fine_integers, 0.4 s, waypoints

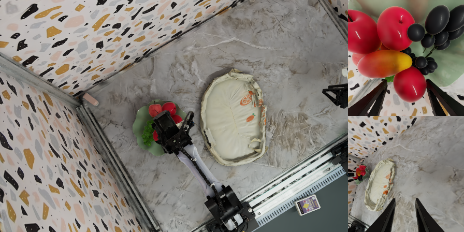R 261 -260 172, 68 34 -64, -4 -86 -50, 38. L 443 374 99, 29 20 -94, -96 8 -28, 75. Camera 335 385 1430, 11 -7 -99, -50 -86 0
26078,-25957,17248,-24700,3136,-9639,3767,44306,37377,9859,-19236,20176,-804,7477

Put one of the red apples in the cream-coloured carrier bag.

26074,-25956,17244,-24707,3143,-9622,3810,44284,37476,8589,-19225,20309,-824,7038
